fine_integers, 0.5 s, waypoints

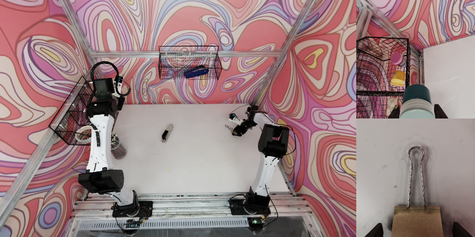R 471 -357 20, 23 25 -94, 71 -70 -1, 77. L 432 389 383, 78 30 -55, 0 -88 -48, 34. Camera -124 67 892, 64 -1 -77, -1 -100 0
47107,-35735,1969,-27331,-11337,-4744,7703,43238,38880,38329,-24127,3022,-11611,3387

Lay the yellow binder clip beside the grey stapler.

47123,-35736,1908,-27325,-11318,-4633,3726,42951,40882,38530,-24147,2437,-10715,2224
